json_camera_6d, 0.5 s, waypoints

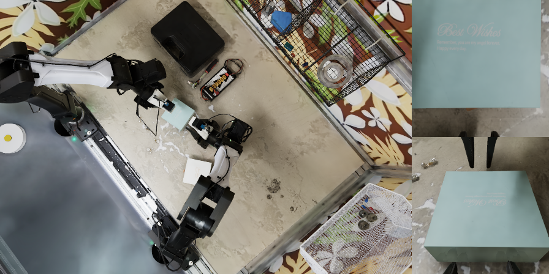R -51 -45 908, -77 -46 43, 55 -83 10, 40. L -171 -125 902, 32 32 89, -57 81 -9, 20. Camera 924, 0 -9 -100
{"right": {"position": [-0.051, -0.045, 0.908], "rotation": [-0.311, -0.320, -0.895, 0.551, -0.828, 0.104], "gripper": 0.040}, "left": {"position": [-0.171, -0.125, 0.902], "rotation": [0.755, 0.483, -0.443, -0.573, 0.815, -0.088], "gripper": 0.020}}

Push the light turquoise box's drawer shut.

{"right": {"position": [-0.051, -0.048, 0.899], "rotation": [-0.309, -0.302, -0.902, 0.552, -0.829, 0.088], "gripper": 0.040}, "left": {"position": [-0.172, -0.126, 0.903], "rotation": [0.761, 0.480, -0.436, -0.565, 0.821, -0.083], "gripper": 0.021}}
